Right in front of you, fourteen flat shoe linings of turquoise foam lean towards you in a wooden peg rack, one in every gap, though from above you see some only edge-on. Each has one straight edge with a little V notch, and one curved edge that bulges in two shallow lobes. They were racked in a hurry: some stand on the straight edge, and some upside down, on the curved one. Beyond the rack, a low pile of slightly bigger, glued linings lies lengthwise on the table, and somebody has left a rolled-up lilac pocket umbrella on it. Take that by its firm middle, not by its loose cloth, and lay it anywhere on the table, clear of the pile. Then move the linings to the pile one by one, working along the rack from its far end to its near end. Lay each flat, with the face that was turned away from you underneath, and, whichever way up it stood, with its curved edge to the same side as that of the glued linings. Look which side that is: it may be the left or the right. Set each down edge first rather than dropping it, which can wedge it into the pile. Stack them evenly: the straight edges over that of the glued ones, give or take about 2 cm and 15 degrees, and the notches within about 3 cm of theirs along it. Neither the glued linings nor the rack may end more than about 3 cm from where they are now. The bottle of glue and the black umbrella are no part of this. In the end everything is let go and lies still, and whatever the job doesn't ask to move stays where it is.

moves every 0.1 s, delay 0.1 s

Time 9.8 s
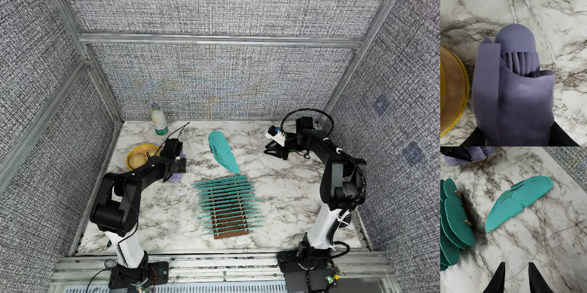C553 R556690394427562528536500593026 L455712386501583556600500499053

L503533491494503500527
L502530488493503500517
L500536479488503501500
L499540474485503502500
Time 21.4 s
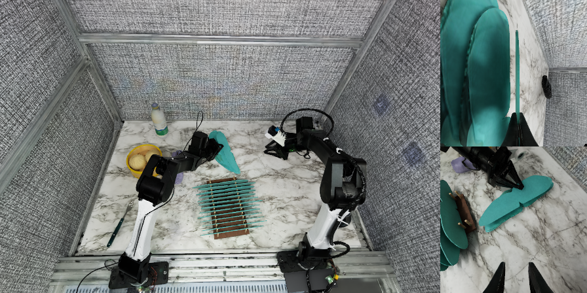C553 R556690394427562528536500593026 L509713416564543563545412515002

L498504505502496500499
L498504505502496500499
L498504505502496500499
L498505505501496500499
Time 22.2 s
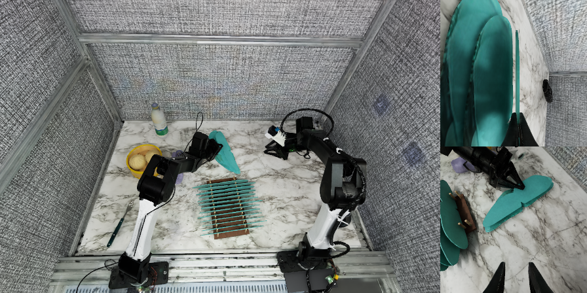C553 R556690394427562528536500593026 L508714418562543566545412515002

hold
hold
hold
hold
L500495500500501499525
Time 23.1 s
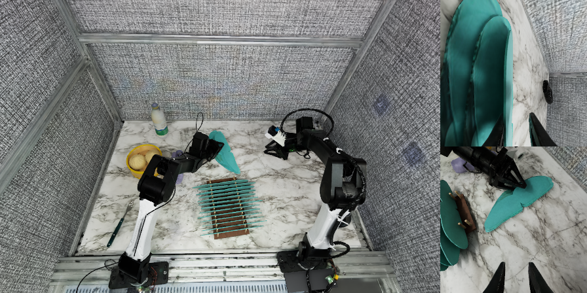C553 R556690394427562528536500593026 L507716416561544565546413517025

L462453491503494498500
L469445485510506505500
L483446478515519512500
L500458465518534521500
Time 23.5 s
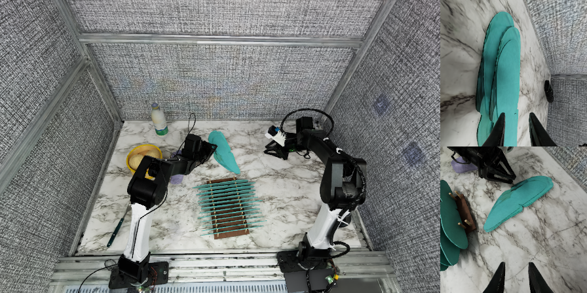C553 R556690394427562528536500593026 L498708412559545567549414514025

L509470453518542526500
L512481446517547530500
L514486442517549531500
L515489442518550532500
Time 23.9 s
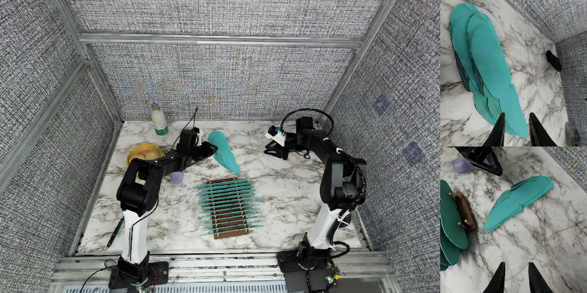C553 R556690394427562528536500593026 L500704400569554549569431479025

L518486443519551531500
L520483443520552530500
L518482442520552529500
L513483443519551529500
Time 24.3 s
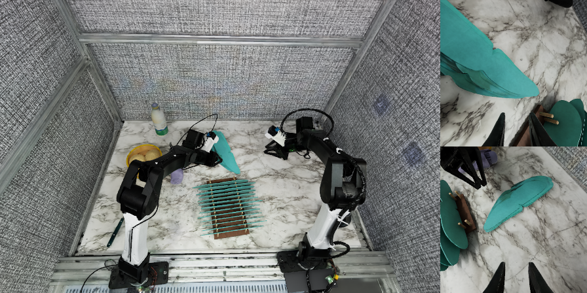C553 R556690394427562528536500593026 L507705385567570525566459437025

L509484444519549530500
L505485449518545529500
L502485453517542528500
L498485463513534522500
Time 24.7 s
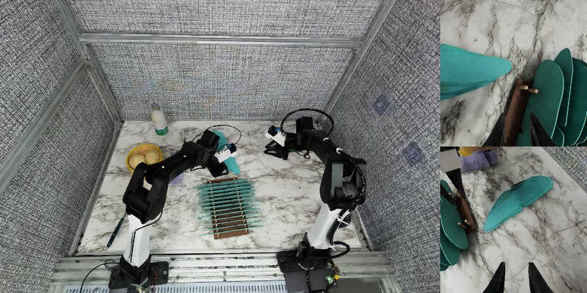C553 R556690394427562528536500593026 L513705370553584510537487408025

L495484472511527518500
L492484483507516511500
L491484490504509506500
L492483495502505503500
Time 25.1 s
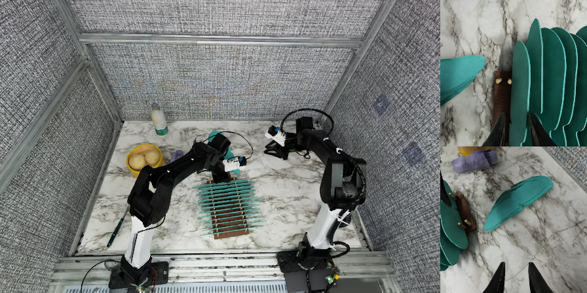C553 R556690394427562528536500593026 L513706364542591506518498402025

L495481496502503501500
L496480497502503500500
L497480497
L498481498
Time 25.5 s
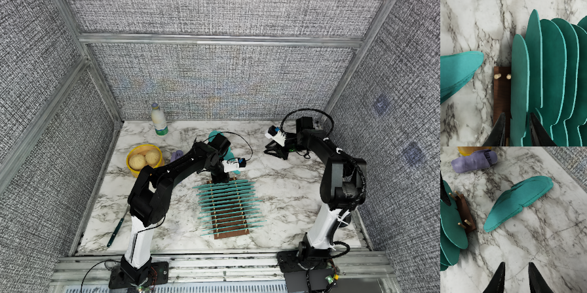C553 R556690394427562528536500593026 L512705364540591506516499401025

L499484498
L500491499
hold
L500503499
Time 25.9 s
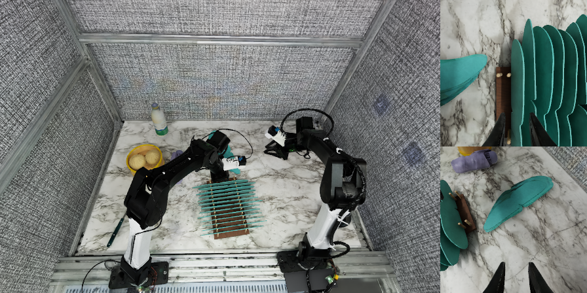C553 R556690394427562528536500593026 L512700364541591507515501401025

L501504499
L501503500
L501503500
L501503500
L501503499
L501503500
L501503500
L501503500
L501516500
L502530500
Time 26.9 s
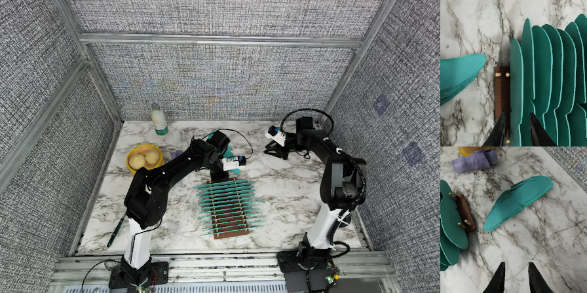C553 R556690394427562528536500593026 L512700364542591507514501401025

L500538500
L499540501
L500533505
L501526505
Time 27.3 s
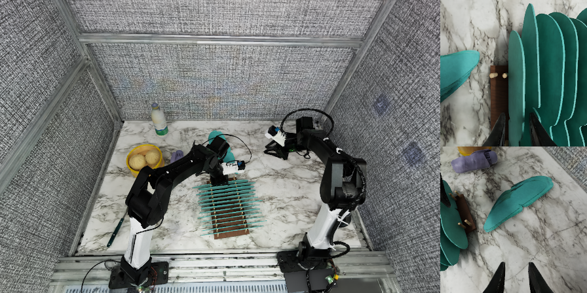C553 R556690394427562528536500593026 L512709363541591506514501401025

L501518504499500500475
L499514501499500500475
L498506500499500500491
L495501497497500502500
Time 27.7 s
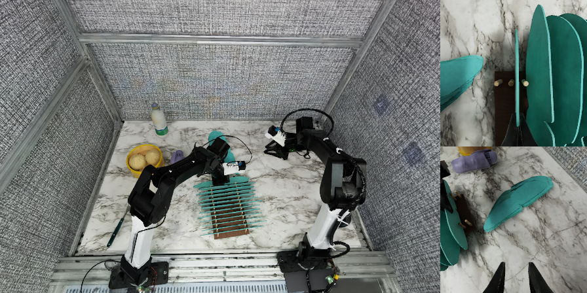C553 R556690394427562528536500593026 L514711365543590509514503401001

L495490497497500502500
L495478498497500502500
L497462501
L496452501
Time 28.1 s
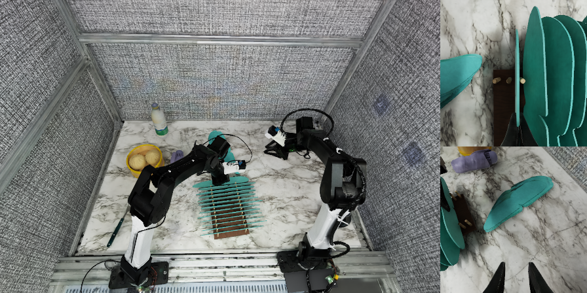C553 R556690394427562528536500593026 L514706365542590507514501401002

L493450502
L490453503497500502500
L489471500496500503500
L489492496495500504500
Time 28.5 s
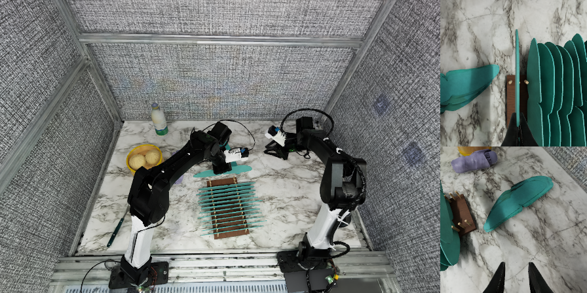C553 R556690394427562528536500593026 L515687369546588511514505401002

L490512492493500505500
L492516493493500505500
L494513496496500503500
L495511498497500503500
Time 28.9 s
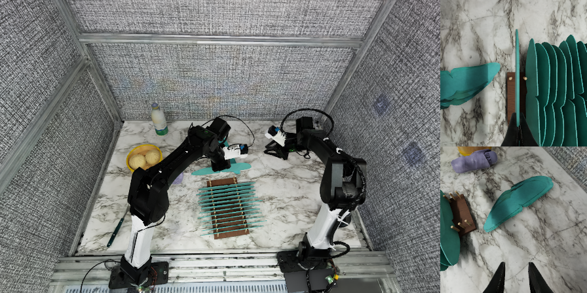C553 R556690394427562528536500593026 L513687368543590508514502401002

L496508499
L497507499
L498505500
L499503500
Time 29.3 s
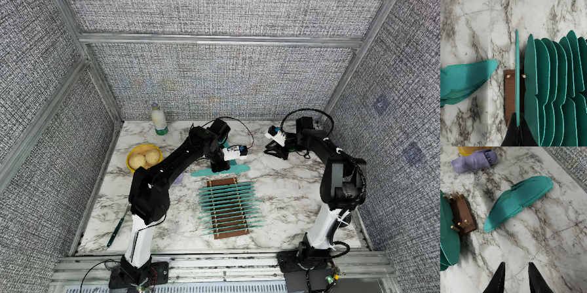C553 R556690394427562528536500593026 L512689367542591506514500401002

hold
hold
hold
hold
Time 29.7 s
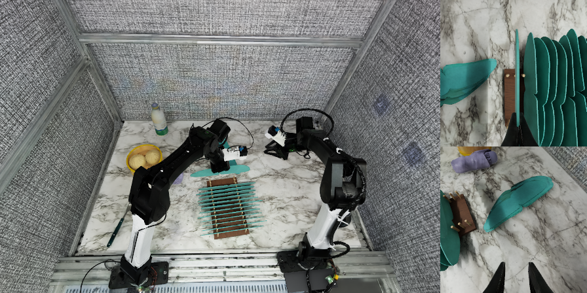C553 R556690394427562528536500593026 L512690367542591506514500401002

hold
L499500510497492499500
L498500519494484498500
L498499534488471495500
L498495544485461493499
L499493546481455488500
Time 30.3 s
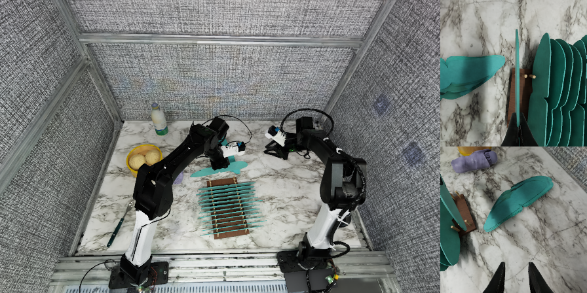C553 R556690394427562528536500593026 L511692377541591507534492406002

L499494543478452485500
L500497539476452480500
L502498538477452476499
L504499539479452472500
